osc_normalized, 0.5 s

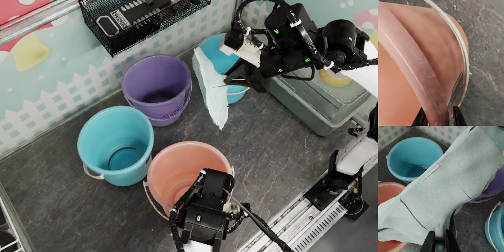R 322 -87 392, 59 50 -64, 65 -76 0, 9. L 167 135 188, 35 -16 -92, -79 49 -38, 19. Camera 7 286 962, 41 -32 -86, -62 -79 0

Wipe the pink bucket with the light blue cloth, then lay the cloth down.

[-0.083, 0.137, -0.038, -0.007, 0.016, 0.069, 1.00, 0.103, -0.233, -0.087, 0.000, 0.001, -0.060, 0.85]
